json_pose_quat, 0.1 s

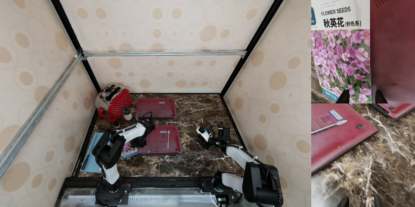R 267 -224 71, 48 62 -61, 79 -61 0, 33. L 227 201 38, -4 35 -94, 17 -92 -35, 32. Camera -105 66 907, 63 0 -77, 0 -100 0
{"right": {"position": [0.267, -0.224, 0.071], "rotation": [0.193, -0.806, -0.396, -0.395], "gripper": 0.033}, "left": {"position": [0.227, 0.201, 0.038], "rotation": [0.178, -0.980, -0.085, 0.005], "gripper": 0.032}}

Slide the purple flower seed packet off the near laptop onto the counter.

{"right": {"rotation": [0.194, -0.806, -0.396, -0.395], "gripper": 0.034}, "left": {"position": [0.222, 0.235, 0.030], "rotation": [0.218, -0.972, -0.083, 0.018]}}
